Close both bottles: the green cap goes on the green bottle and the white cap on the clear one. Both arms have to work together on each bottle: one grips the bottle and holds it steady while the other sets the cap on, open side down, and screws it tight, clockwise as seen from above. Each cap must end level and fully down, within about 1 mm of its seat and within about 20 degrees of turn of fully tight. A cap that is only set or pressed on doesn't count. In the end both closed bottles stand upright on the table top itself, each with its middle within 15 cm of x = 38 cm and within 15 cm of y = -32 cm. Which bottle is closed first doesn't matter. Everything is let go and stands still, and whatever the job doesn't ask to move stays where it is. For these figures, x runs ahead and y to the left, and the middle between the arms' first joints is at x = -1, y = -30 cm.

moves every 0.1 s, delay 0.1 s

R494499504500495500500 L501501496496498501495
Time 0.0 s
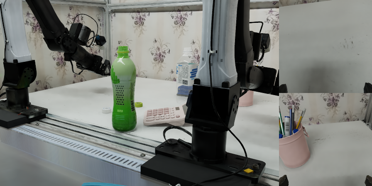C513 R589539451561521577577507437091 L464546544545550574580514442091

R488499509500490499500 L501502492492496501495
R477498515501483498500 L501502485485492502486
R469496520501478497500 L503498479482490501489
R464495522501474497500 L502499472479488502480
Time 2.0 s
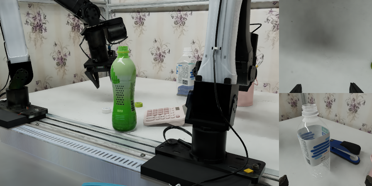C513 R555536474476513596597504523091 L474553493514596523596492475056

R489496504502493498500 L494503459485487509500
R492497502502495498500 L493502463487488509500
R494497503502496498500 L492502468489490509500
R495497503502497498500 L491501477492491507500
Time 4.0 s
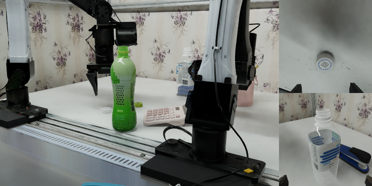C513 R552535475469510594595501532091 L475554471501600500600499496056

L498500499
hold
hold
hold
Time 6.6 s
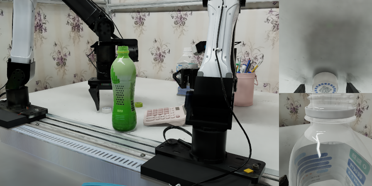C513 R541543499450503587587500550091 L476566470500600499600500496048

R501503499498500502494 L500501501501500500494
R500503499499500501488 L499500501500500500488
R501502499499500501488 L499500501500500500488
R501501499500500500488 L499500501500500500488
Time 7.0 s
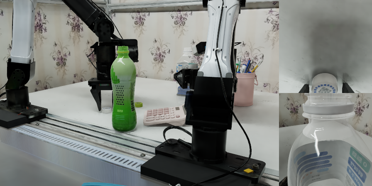C513 R541543499450504586586502550079 L476566470500600500600500496036

R501500500500500500488 L500500501500500500488
R501500500500500500488 L500500501500500500488
R501500500500500500488 L500500501500500500488
R500500500500500500488 L500500500500500500494
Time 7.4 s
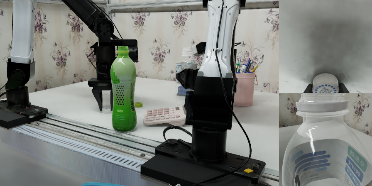C513 R541544498449504586586502550062 L475566470500600500600500496029

R500500500500500500488 L500500500500500500494
R500500500500500500488 L500500500500500500494
R501500500500500500494 L500500500500500500504
R500500500500500500494
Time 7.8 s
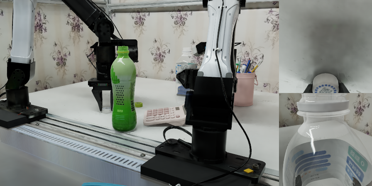C513 R541544498449504586586502551059 L475566470500600500600500496029

R500494500500500500494 L500494500
R500488500500500500504 L500488500
R500488500 L500488500
R500489500 L500488500
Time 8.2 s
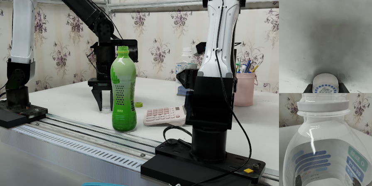C513 R541544498449504586586503551059 L475566470499600500600501496029

R500489500 L503489501
R500489500 L504489501
R500489500 L505489500
R501489500 L505489500
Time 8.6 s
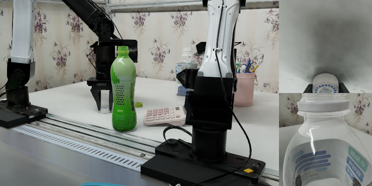C513 R541544498449504586586503551059 L474566470498600499600502496029

R501490500 L504491500
R500492500 L502495501
R500497500
hold
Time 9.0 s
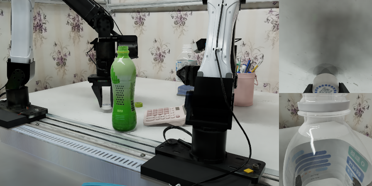C513 R541541499449504586586503551059 L475563470500600500600500496029

hold
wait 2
R494490503500501499500 L501487500
R487479506500502498500 L501474500
R476477512501502496500 L504465505500496498500
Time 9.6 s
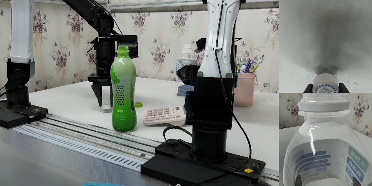C513 R541540499449504586586503550059 L476562470500600500600500496029

R465481518502502495500 L505463509500491498500
R461492522502502494500 L504467513499487499500
R475500520501503494500 L500479510498489501500
R478499521503503493500 L499480510498488500500
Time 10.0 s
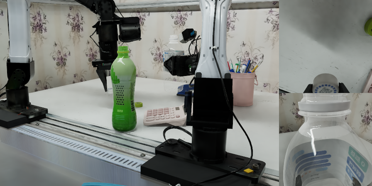C513 R529533503447504585585499553059 L480550473505600501600495502029

R476499523504503493500 L499479510498486500500
R468499526505502492500 L503472513498484498500
R472504521504501493500 L503477510498487497500
R473513522503502493500 L502478511497487497500
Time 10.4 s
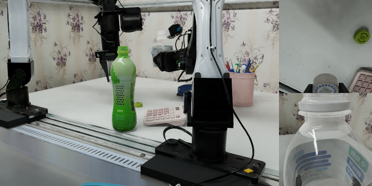C513 R520529508447502585584491553058 L482543478507600501599493514029

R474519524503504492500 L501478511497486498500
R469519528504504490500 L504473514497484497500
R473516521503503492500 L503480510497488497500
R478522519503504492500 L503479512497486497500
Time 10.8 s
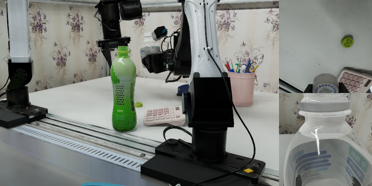C513 R510531514447502585583484553057 L484534483511599502596489527029

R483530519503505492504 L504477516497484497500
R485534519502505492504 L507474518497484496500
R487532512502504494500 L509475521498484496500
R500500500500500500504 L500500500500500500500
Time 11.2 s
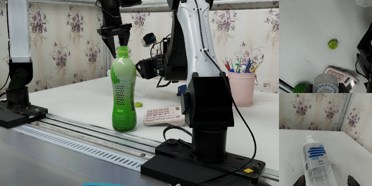C513 R504538519448505585583479551048 L486524489517598505590482540029

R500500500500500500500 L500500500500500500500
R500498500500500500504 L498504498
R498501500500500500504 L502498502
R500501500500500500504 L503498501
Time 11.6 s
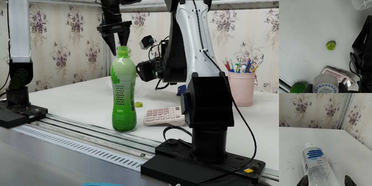C513 R503539519449506586583478551040 L486524490517598505589483542029

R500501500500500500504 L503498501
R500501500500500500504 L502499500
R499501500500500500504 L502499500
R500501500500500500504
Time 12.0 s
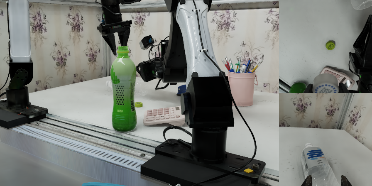C513 R503539519449506586583478551032 L486523490517598505589482542029

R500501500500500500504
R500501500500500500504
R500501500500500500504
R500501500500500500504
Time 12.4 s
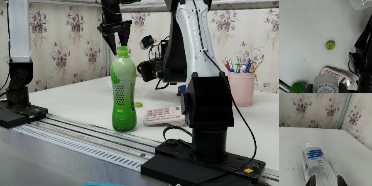C513 R503539519449506586583478551023 L486523490517598505589482542029

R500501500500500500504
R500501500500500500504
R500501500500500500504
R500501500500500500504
